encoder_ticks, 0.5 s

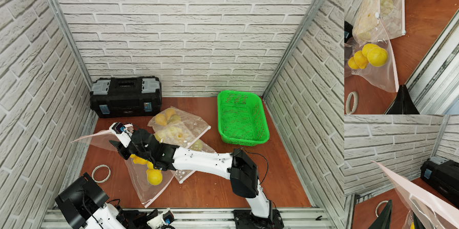R joints 70 121 102 7 9 1, 246 291 272, 47 86 -22, 88 -48 1, 33. L joints -130 83 35 -66 -48 -79, 17 134 72, 74 -27 -62, -64 -55 -53, 0. Camera -127 67 883, 63 -1 -78, -1 -100 0
2846,3429,3210,2125,2146,2055,33,566,2993,2446,1296,1506,1149,0

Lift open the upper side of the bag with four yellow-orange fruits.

2832,3456,3246,2142,2154,2062,33,566,2993,2446,1296,1506,1149,0
